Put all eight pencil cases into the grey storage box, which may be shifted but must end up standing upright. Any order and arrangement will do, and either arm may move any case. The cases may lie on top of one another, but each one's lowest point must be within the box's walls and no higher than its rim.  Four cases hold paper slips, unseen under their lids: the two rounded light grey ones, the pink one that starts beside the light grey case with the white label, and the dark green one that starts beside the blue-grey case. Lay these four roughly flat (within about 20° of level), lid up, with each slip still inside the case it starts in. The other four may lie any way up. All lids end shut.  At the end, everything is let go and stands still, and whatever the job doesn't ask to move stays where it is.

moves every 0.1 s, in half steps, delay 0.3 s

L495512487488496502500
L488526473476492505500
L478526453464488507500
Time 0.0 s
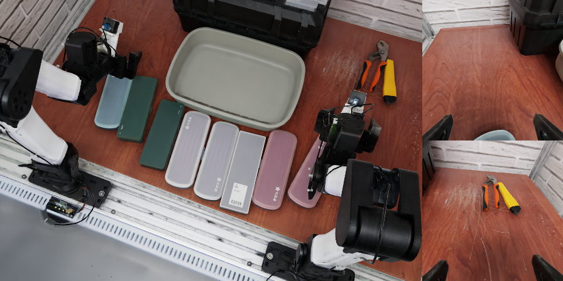C566 R592704359548541578588485454088 L443707414535547581591505458088

L473518439459484509500
L472512429455482510500
L470510426451480512500
L468512426448480511500
L467512423448480511500
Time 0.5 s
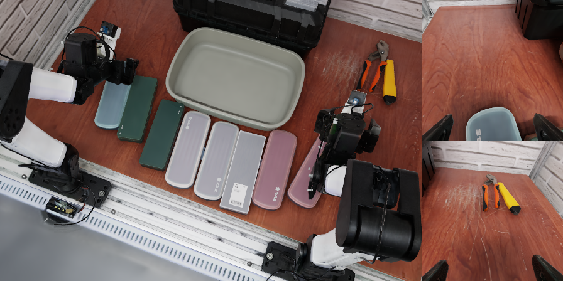C566 R592704359548541578588485454088 L440709407529560575593502462088

L466512421448480511500
L468510420451480512500
L476506441463484509500
L478502446469486507500
L480500452470486507500
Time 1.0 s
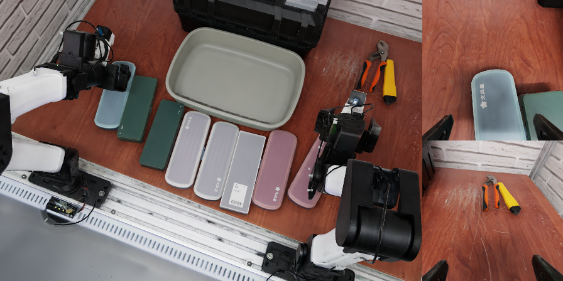C566 R592704359548541578588485454088 L436709395518579558596498473088

L481494456474488505500
L486490469482490504500
L488490473484492504500
L489492476484492504500
L490490480486492503500
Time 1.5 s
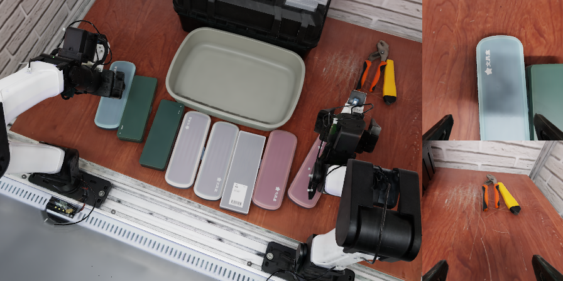C566 R592704359548541578588485454088 L432710386510590543598498481088

L491490482487492505500
L490494480487492505500
L491490488489494504500
L496488495492496503500
L497490499
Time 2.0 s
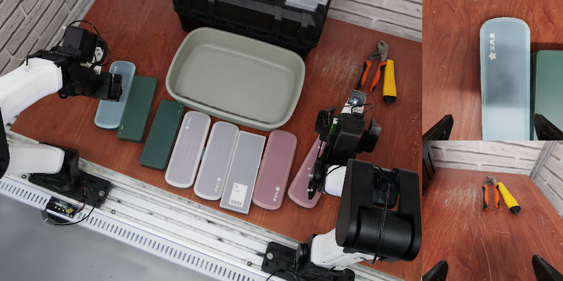C566 R592704359548541578588485454088 L431710382507593535599498484088

L497492499
L497492499
L498492501
L499492503
L499494503
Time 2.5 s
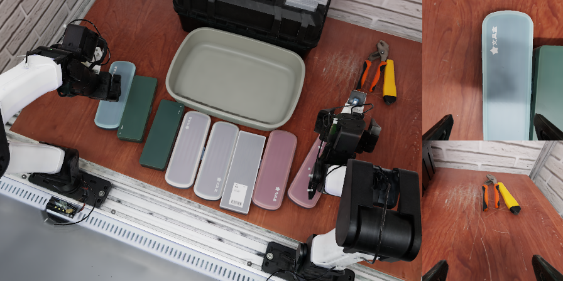C566 R592704359548541578588485454088 L430710381506595532599498486088

L498496501
hold
hold
hold
hold
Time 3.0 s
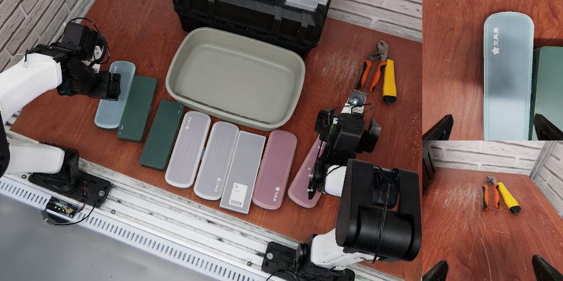C566 R592704359548541578588485454088 L430709381505595531599499487088

L510524505504502499500
L520550508508504497500
L516564503504502499500
L506568493
L503544497502496499500
L504528499502496499500
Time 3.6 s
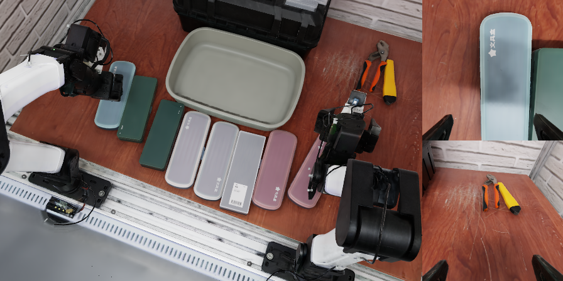C566 R592704359548541578588485454088 L431712381506595532599499485088

L526510501504498499500
L544502505506498498500
L537502503505500496500
L522502507505500496500
L502514506
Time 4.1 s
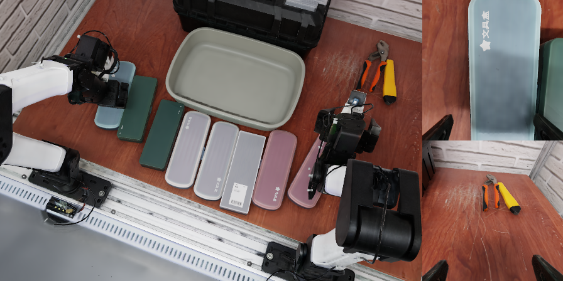C566 R592704359548541578588485454088 L434718380505595531599499486088

L494528500501500497500
L492538495
L489546487
L490538485494502500500
L491524488
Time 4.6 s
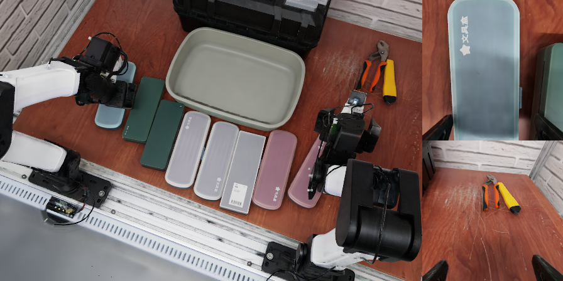C566 R592704359548541578588485454088 L438719381506594533599499485088

L495516491497502499474
L496516489497502499474
L495516487496502500486
L495516487496504500489
L495516487496504500489
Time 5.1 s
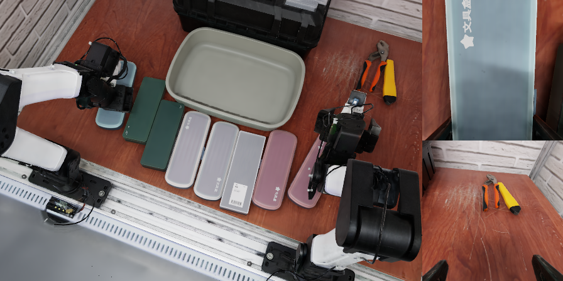C566 R592704359548541578588485454088 L437723380505595532599499486075

L495516487496504500489
R489502487489504504500 L493492481494502500490
R475504473480508510500 L488470474490502502490
R452498462475508513500 L490440474491500503490
R440490460475510513500 L498414482492498503490
R441498456475512513500 L504404494498496501490
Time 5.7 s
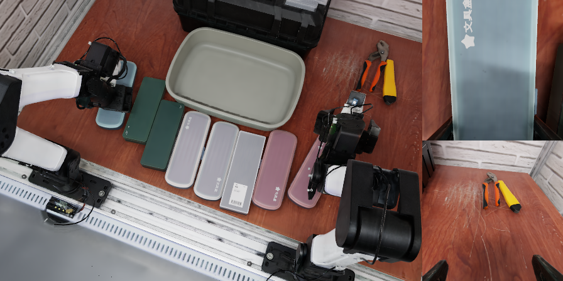C566 R591705358547543577588484455088 L436723380506595531599499485074

R440508452473512512500 L526414501
R438512448473514512500 L545430500498496501490
R435506451475512513500 L557438504501496502490
R439500456479512512491 L566456510504496500490
R444496457481514511491 L571470512506496500490
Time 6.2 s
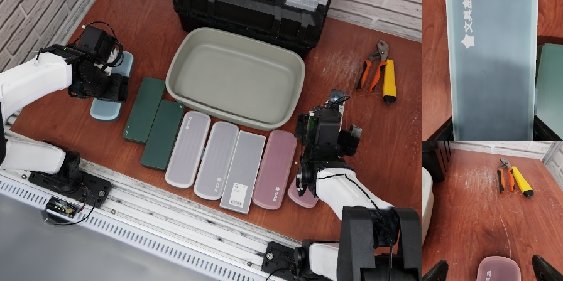C566 R576703353542556571590485459088 L438709379506595530599499485074

R444496459480514510495 L578480514508496497490
R460496466486514507500 L561482516508496497490
R460496466485512506500 L567480520508496497490
R457502465483512506500 L576478521509498497490
R443500466479508508500 L592480519508502497490
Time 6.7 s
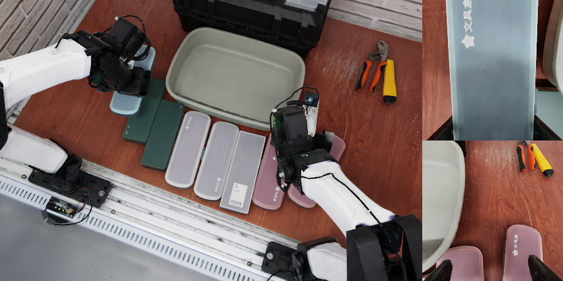C566 R560703348535568564592488463079 L453704379507596529598498481074

R458500473482510504500 L573482513508500497490
R457498469483510506500 L569482513506500500490
R449502466481508507500 L570482510506500500490
R431498464480504510500 L583484510505502502490
R451498471484506508500 L560486506
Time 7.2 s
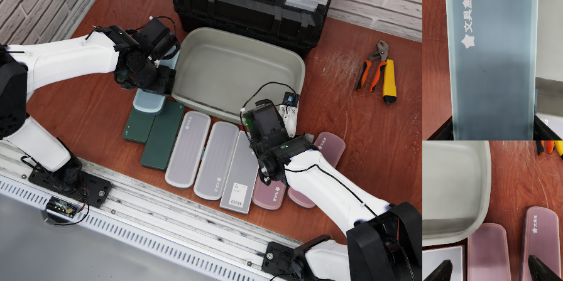C566 R547702344530576558593490464079 L467704381509595528597498477074

R453500471482506509500 L557486504503500503490
R448502468480506510500 L562486505503500503490
R428500467478504510500 L579486507503504503490
R445500471484504508500 L561488503
R449508472484504508500 L556490503
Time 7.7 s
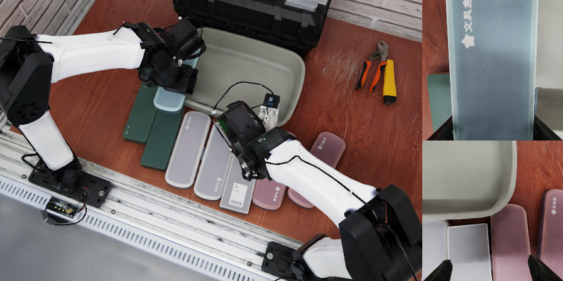C566 R535702341525582551594493466079 L481703381509596528596499474074

R448516470481504507500 L557488504501500504490
R431518470480502510500 L576488508504502505490
R442514477484502508500 L561490503
R451516478486504507500 L552490502503502503490
R458520479485504506500 L544490503
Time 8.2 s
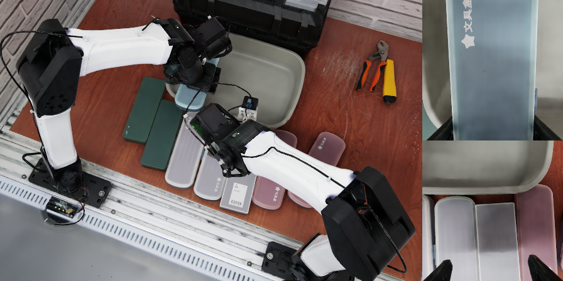C566 R520703337518588544595496469079 L496703383510596527595499470074

R456524478487502505500 L550488507503500503490
R460522479486500503500 L546490504
R468518484491502503500 L536492499504502505490
R479508491492502503500 L521492499
R486506490 L516490503
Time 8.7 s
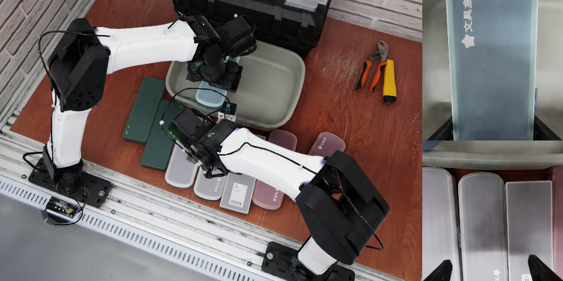C566 R509707335511592537596500471079 L508703384511596527594498467074

R489504493 L514490503503500503490
R489506493497500497500 L517490505
R492506495 L518490504504500500490
R493506494 L518492504
R493504494496500495500 L520492503
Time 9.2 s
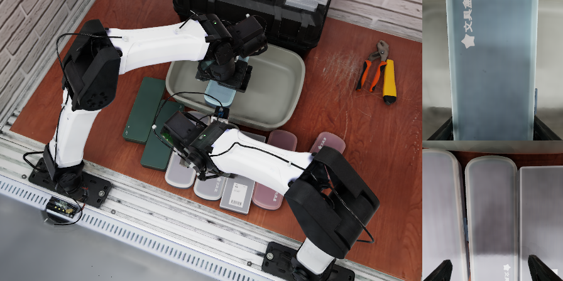C566 R505710333509594533596501472079 L513703384511596527594499465074

R494502496 L515492501
R497500497 L510492498
R503498497 L503492497
R504498494 L504492499
R504500494 L504492500
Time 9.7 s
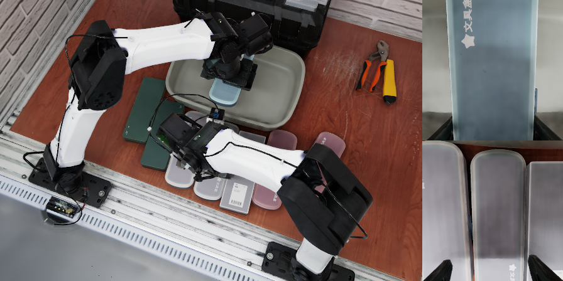C566 R503711333509594533596500473079 L516703385512595528594498465074

R505500496 L504492500
R507502495 L504492499
R508500497
R506500498
hold
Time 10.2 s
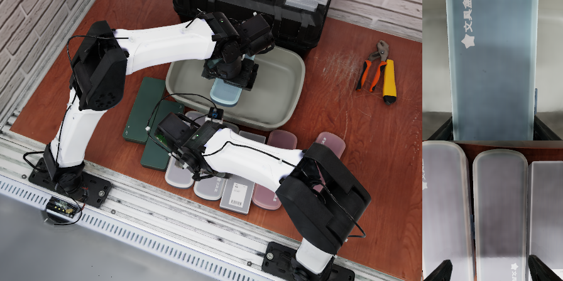C566 R502711333509594532596500473079 L517702385512595528594499465074

hold
hold
hold
hold
R490506508503496501500
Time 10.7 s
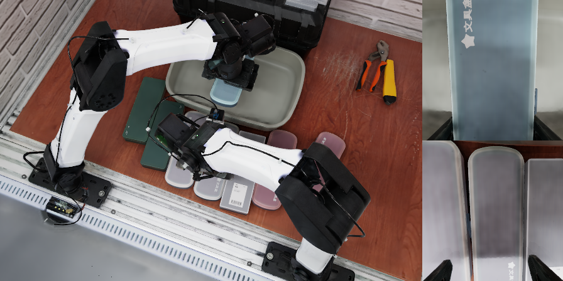C566 R503711332510594531596499472079 L516701385510595529594500465074

R479512512505492502500
R487532505502492499500
R497546499501494497500
R510538498 L511510517502502495490
R521528499 L523518532504504492490
R538514494 L519540529502504493490
R552506491 L508556523499504496490
R547502493 L501562515
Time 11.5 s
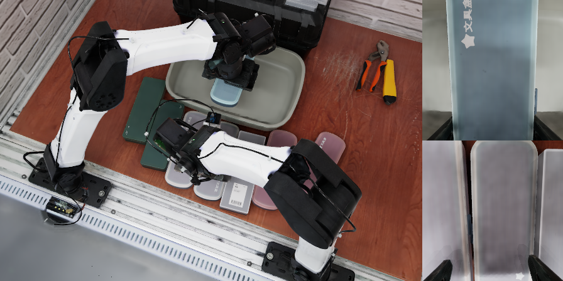C566 R502716332510594531596498474079 L517702385511595529594500465074

R534502494502498499500 L496564508
R515500499 L499552503
R501506502 L501546502
R495510504503498501500 L501540502
R489512506 L498538501
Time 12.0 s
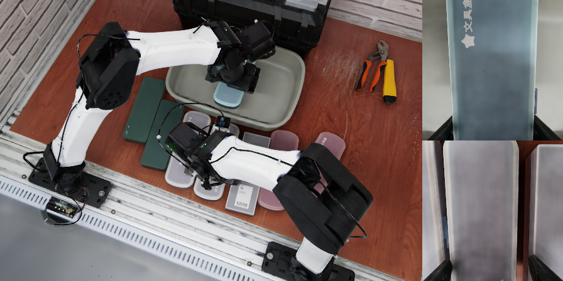C566 R507718331511594531596498474079 L519711388512595530594499465074

R491512505 L496536500
R494516502 L495536498
R498514501 L495534498498502501490
R501514502 L494534496
R502514499 L494532496
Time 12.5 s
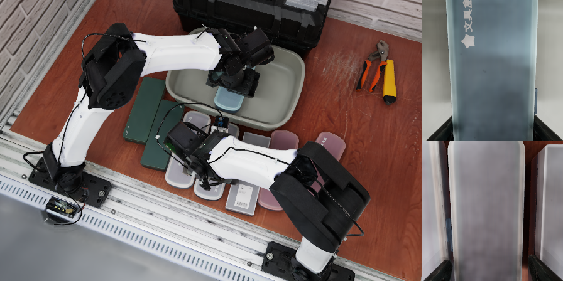C566 R506719331510594532597498474079 L519715388513594531594499465074

R502512499 L493530494
R502510499 L493526492497502503490
R504510499 L491522493
R504510499 L492520495
R502508499 L492518495
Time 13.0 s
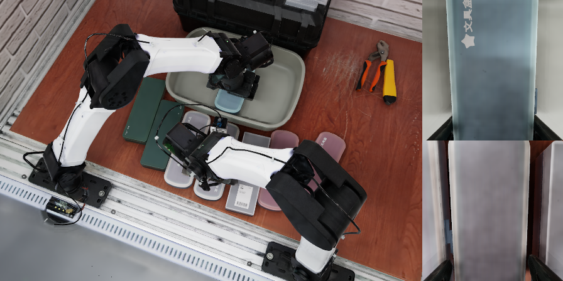C566 R506720331510594532597498474079 L520718388513594531594498465074

R502508499 L492516495
R504508499 L492516495
R504506499 L492514496
R504506499 L497510497
R502504499 L499504498
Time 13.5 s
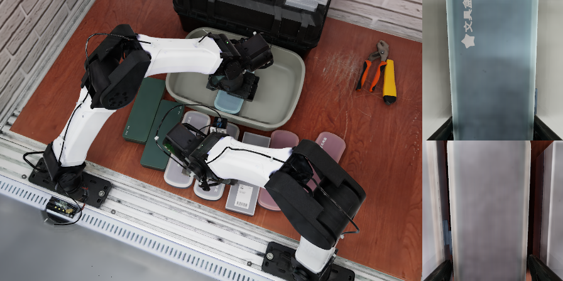C566 R505720332510594532597498474079 L519719388513594530594499465074

R504502499
hold
hold
hold
hold
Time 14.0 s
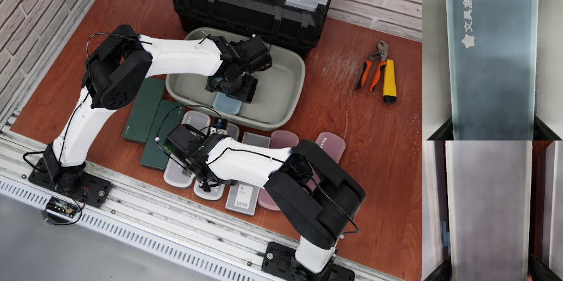C566 R506721331510594533597499474079 L518721388512595530593500464074

hold
R502500499498498501483 L500498500500500500514
R500500500498498501483 L500500500500500500514
R500500500500500500488 L500498500500500500511
R499500498500498500489
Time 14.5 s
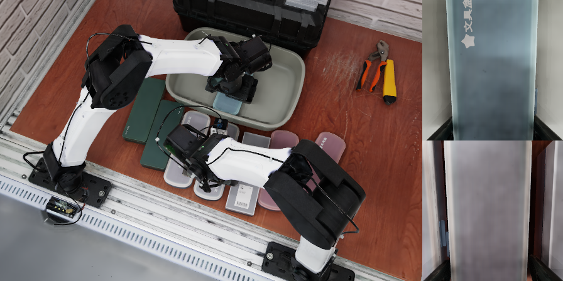C566 R506721331510594532597498474077 L518721387512595529593499464075

R499500498500500500489
hold
R507490478497502497490 L497470499
R512480457498504494490 L494440496
R507440450498502494490 L480400499
R503400452498500494490 L474358503
R503378480500502500490 L454360498504498492500
R504372500503502503490 L438382493505496490500
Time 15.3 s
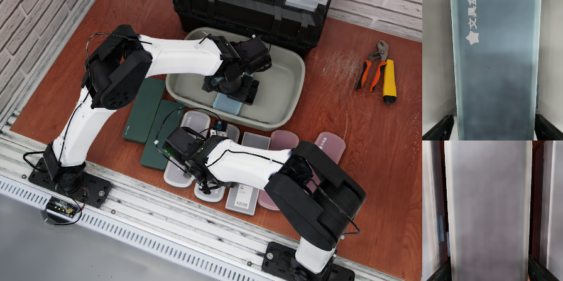C566 R506721329511594532597497475074 L517721387510595528593501464087

R513388506503500501490 L424422484502494495500
R543418506500498500490 L416464476499494498500
R569438513499496498490 L420482474501492497500
R566456512 L440486482502492495500
R566472516501494502490 L455476482505492492500
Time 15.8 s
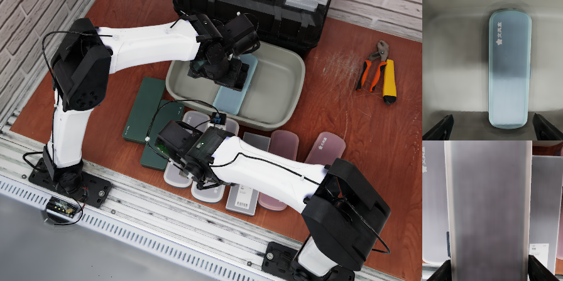C566 R505702326510594532597498477074 L508702385513595530594499465087

R564486523500492504490 L465472481507492489500
R567490531502492506490 L458476473505492492500
R567484541505494507490 L456478467504490492500
R558482547507494508490 L460478466505490492500
R548484544505494509490 L464480471506490493500
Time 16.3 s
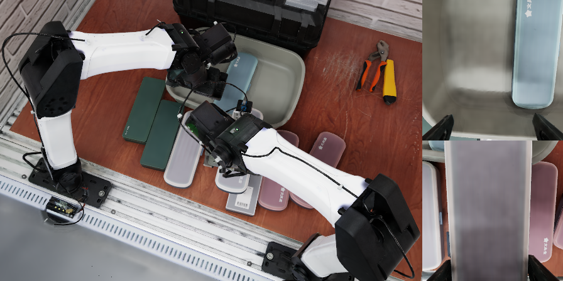C566 R521697330513594531597495475074 L495703379510595529594500467087

R544484554505496509490 L466482461505490496500
R538480563507496508490 L467484457505490496500
R528478564507496508490 L468486461504488499500
R522478577509498507490 L470486454504488499500
R519478587509498507490 L475486450504486499500
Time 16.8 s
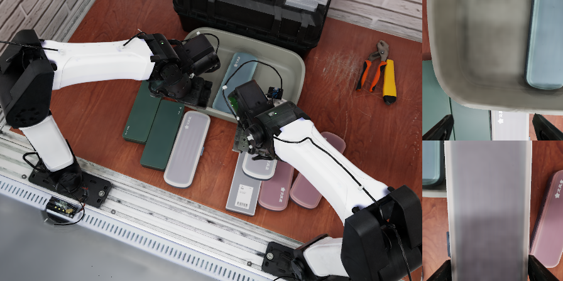C566 R536697337513594530596496472074 L486702371510595529595499470087

R510478573510498509490 L478490457504488500500
R506480579509500507490 L485488452504486500500
R502480587509500507490 L489488448506484498500
R495480574509500507490 L488488457506486498500
R492484577507502508490 L497500452506486498500
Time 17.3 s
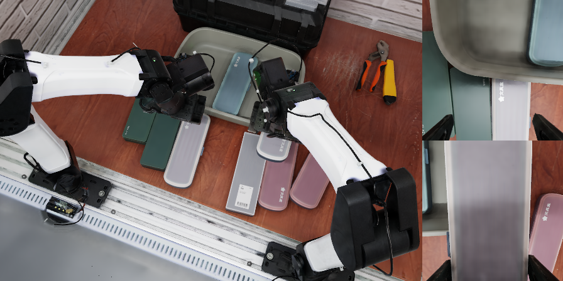C566 R544697348514595529595496468074 L483702361510595528596498473087

R484484578505504507490 L507508449506484500500
R482484573505504507490 L506510457506486500500
R478492568505504507490 L508520459504488500500
R479498553504504505490 L506526470505488502500
R476498556505504507490 L509528473505488502500
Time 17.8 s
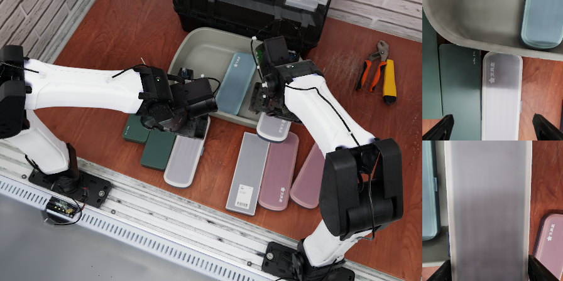C566 R544697362514594529594496467074 L486702350511595529597497475087

R476498551505504507490 L512524474504492500500
R480494544507504506490 L510516481506492498500
R483490534507504506490 L505508492506492498500
R483490530507504506490 L502508493506494500500
R481490530507504506490 L498510494505496502500
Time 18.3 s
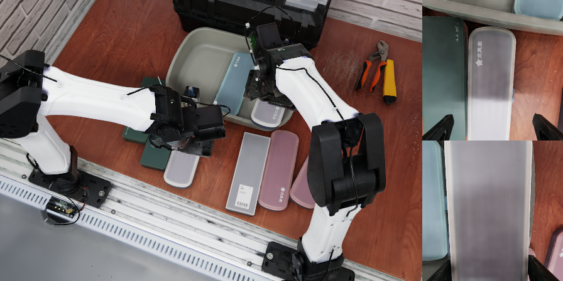C566 R542700371515595528594496466074 L489707342509595529597498478087

R480494531507502506490 L497512492506498504500
R479496529505502507490 L497512492506500504500
R479496529505502507490 L497512492507500506500
R478492527507502506490 L496508495506500504500
R480490522507502506490 L495506498506498504500
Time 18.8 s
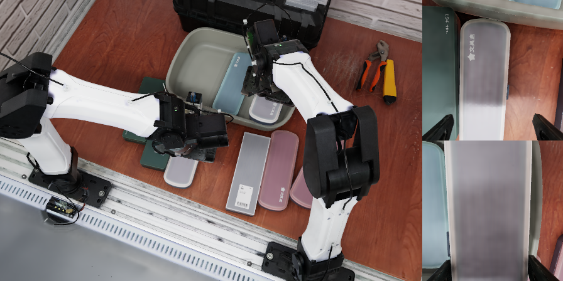C566 R541701374515595528594496465074 L491709340510595529597497478087

R481486518507502506490 L494500502505496502500
R484486519507502506490 L493500505505496502500
R484486519507502506490 L493500505505496502500
R485486518507502506490 L493500505505496502500
R486488514506502504490 L495500504505498502500
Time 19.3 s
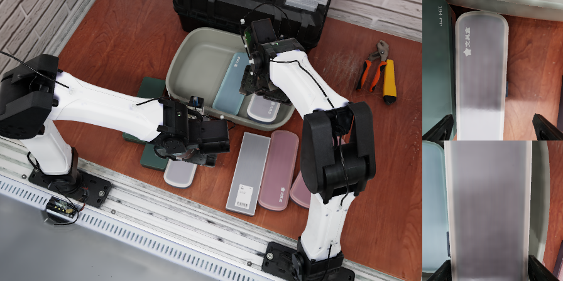C566 R540702375515595528594496465074 L491710338509595529597498477087

R490494508 L494500502
R493498505
R497500503
hold
R500498504
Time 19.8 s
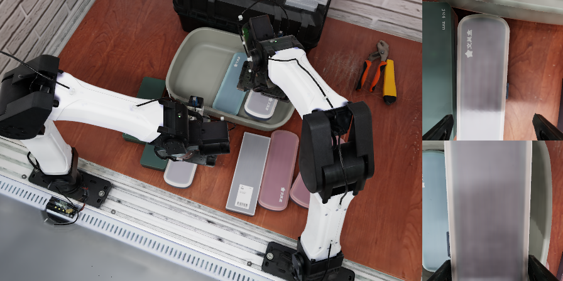C566 R539701377514594530593498464074 L491710339509595531597498478087

hold
hold
hold
hold
hold
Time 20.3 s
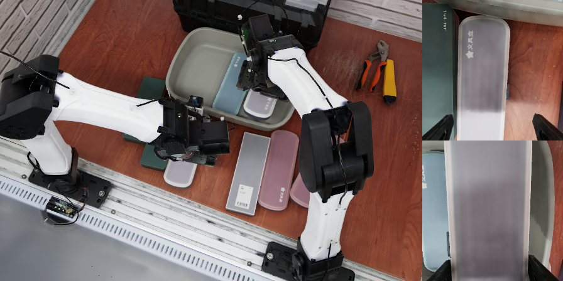C566 R538701377513594530593499464074 L491710339509594532598499478087

hold
L497522492498508501500
L494542485496518501500
L493552486496516501500
L503548490497510499500
R502508516503502501490 L511530496496506495500
R502516533505504502490 L511518500495504493500
R504538528503502501490 L494516507495502491500
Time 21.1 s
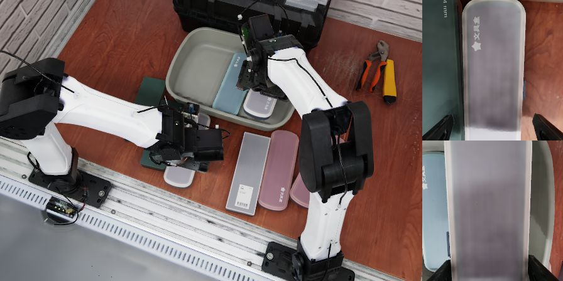C566 R538701377513594530593499464074 L486716338505595532596504474087

R506554515 L479512508495500491500
R510560503 L479516508495500493500
R509564497 L486520507495498498500
R507564495 L490534502493498505500
R505564496 L491548499494498507500
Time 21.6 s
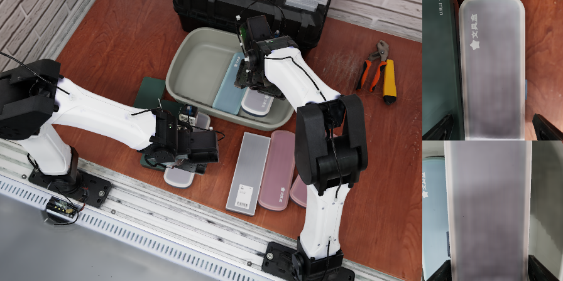C566 R538706381513594532593500464074 L485717338511594532596499471087

R506558493498498501490 L487554500495498508500
R505552492 L485560499495498508500
R507542489496500500490 L487560499493498509500
R508534486 L490558497492496507500
R508524488495500498514 L490556497491496505476
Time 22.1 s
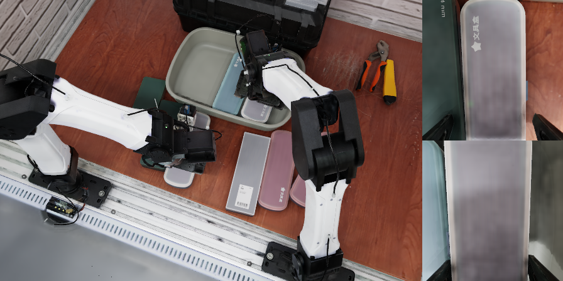C566 R538716381513594531593500463074 L485717338512594533596498470087

R508520486495498498514 L490554497491496505476
R509518484493498498511 L493556494487496505486
R509518484493498498500 L504552488485496499500
R509518484493500498500 L507548489484496497500
R509518484493500498500 L507548489484496497500
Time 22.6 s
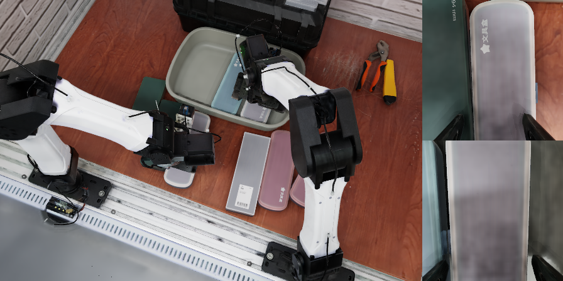C566 R538719381512594532593500463087 L483718339508593537595504470064

R508490480493498498500 L486540473486494503500
R507458478490498497500 L468532459488490507500
R504414482493498498500 L467494450486492507500
R503372490 L467456446482494509500
R506352493507500502500 L479418450479498508500
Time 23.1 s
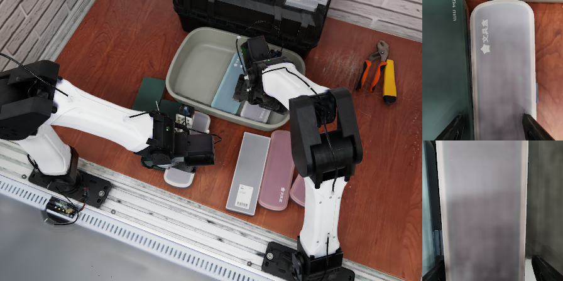C566 R539721380513595529593499463087 L483717339508592538595504471063

R510350488511502502500 L502380470485500499500
R526396454510506503500 L523390498488502490500
R538442430507508502500 L521420516490506491500
R536474431503508501500 L511458517490508497500
R533484434503506501500 L515480541493510498500
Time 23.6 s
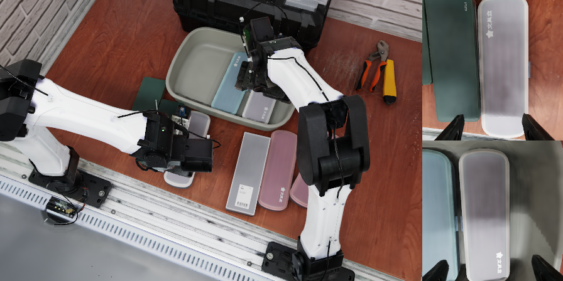C566 R540704379513595530593499463087 L482707333507594534596504471063

R529478445507506502500 L530486557494512496500
R531476435507504502500 L540488575495512491500
R534470436510506503500 L547486581497514491500
R533470439510504503500 L550486582497514491500
R530474438508504504500 L548486584497514491500
